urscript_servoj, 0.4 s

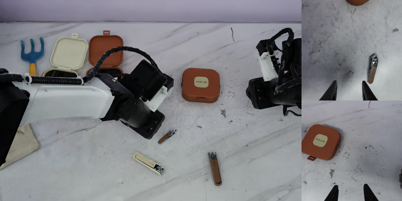R joints 4 82 47 -16 -7 -9, 368 -259 108, 61 16 -78, 25 -97 0, 38. L joints -44 108 67 -24 -3 -6, 311 9 45, 34 -26 -90, -62 -79 0, 38. Camera -119 -3 724, 59 1 -80, 1 -100 -1
servoj([0.0632, 1.4290, 0.8188, -0.2749, -0.1223, -0.1485]) # right
rq_move(152) # right
servoj([-0.7717, 1.8909, 1.1692, -0.4167, -0.0605, -0.0965]) # left
rq_move(153) # left

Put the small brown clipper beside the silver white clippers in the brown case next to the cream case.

rq_move(150) # right
servoj([-0.8486, 1.8631, 1.0855, -0.2165, -0.0153, -0.0071]) # left
rq_move(150) # left
